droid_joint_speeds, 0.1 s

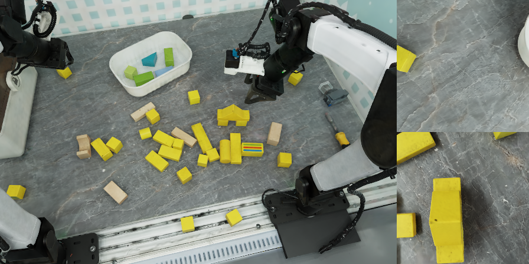R joints 3 83 63 -60 -24 -68, 277 -222 138, 15 41 -90, 95 -30 2, 57. L joints -6 104 88 -43 7 12, 455 237 167, 49 -18 -85, -33 -94 1, 40. Camera -117 -3 701, 47 -10 -88, -21 -98 0

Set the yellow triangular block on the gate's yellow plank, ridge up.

[-0.14, -0.01, -0.01, -0.05, -0.12, -0.13, 0.39, 0.00, 0.00, 0.00, 0.00, 0.00, 0.00, 0.58]
